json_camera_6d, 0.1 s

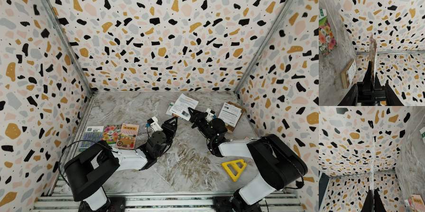R 166 19 760, -49 -69 53, -17 67 72, 5. L 78 75 704, 50 -65 58, 4 -65 -76, 39. Camera 795, 1 -64 -77
{"right": {"position": [0.166, 0.019, 0.760], "rotation": [0.856, -0.257, 0.448, -0.172, 0.675, 0.717], "gripper": 0.005}, "left": {"position": [0.078, 0.075, 0.704], "rotation": [-0.868, -0.398, 0.297, 0.040, -0.652, -0.757], "gripper": 0.039}}

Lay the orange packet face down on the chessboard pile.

{"right": {"position": [0.204, 0.012, 0.785], "rotation": [0.900, -0.223, 0.375, -0.133, 0.678, 0.723], "gripper": 0.000}, "left": {"position": [0.076, 0.076, 0.700], "rotation": [-0.870, -0.389, 0.303, 0.021, -0.643, -0.765], "gripper": 0.040}}
